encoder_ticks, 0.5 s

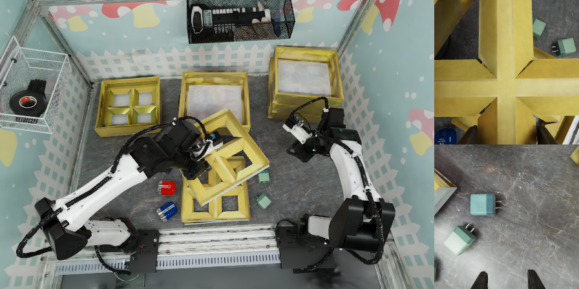R joints -9 75 57 -55 -26 -46, 280 -274 149, 33 39 -86, 67 -74 -8, 28. L joints -51 76 75 -57 6 9, 199 38 232, 25 -47 -85, -87 -49 2, 46. Camera -121 2 979, 45 -1 -89, -2 -100 0
1951,2900,2698,1426,1751,1524,28,1470,2915,2903,1403,2116,2154,46

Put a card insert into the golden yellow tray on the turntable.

1920,2894,2674,1450,1777,1548,28,1515,3044,3032,1401,2016,2011,42
